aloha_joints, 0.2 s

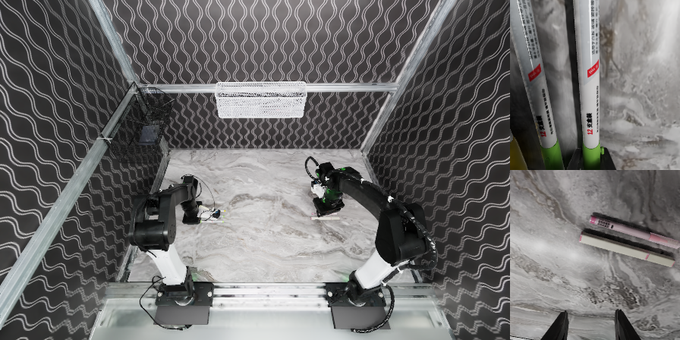R joints 16 95 71 -67 0 -2, 280 -227 107, -2 0 -100, 29 -96 -1, 36. L joints 2 102 56 -43 0 93, 291 319 14, 0 1 -100, -100 1 0, 14. Camera -135 48 899, 63 1 -77, 0 -100 -1
[0.036, 1.788, 0.981, -0.758, 0.005, 1.626, 0.15, 0.278, 1.664, 1.247, -1.164, 0.005, -0.028, 0.39]

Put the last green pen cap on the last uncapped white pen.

[0.038, 1.779, 0.976, -0.755, 0.015, 1.619, 0.27, 0.278, 1.664, 1.247, -1.164, 0.005, -0.028, 0.39]
